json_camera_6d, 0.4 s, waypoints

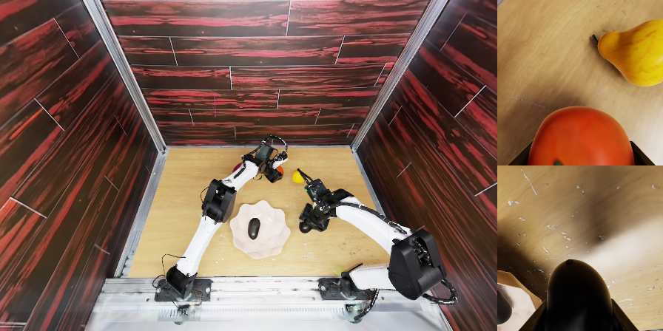R 243 240 843, -16 55 82, 85 50 -16, 48. L 142 38 1052, 55 22 80, 51 68 -53, 70. Camera 897, 0 -63 -78
{"right": {"position": [0.243, 0.240, 0.843], "rotation": [0.497, -0.676, 0.544, 0.853, 0.495, -0.164], "gripper": 0.048}, "left": {"position": [0.142, 0.038, 1.052], "rotation": [0.664, -0.701, -0.261, 0.506, 0.678, -0.534], "gripper": 0.070}}

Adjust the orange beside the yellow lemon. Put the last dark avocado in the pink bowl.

{"right": {"position": [0.196, 0.225, 0.797], "rotation": [0.508, -0.669, 0.543, 0.850, 0.492, -0.190], "gripper": 0.041}, "left": {"position": [0.139, 0.040, 1.060], "rotation": [0.668, -0.704, -0.243, 0.506, 0.668, -0.546], "gripper": 0.064}}
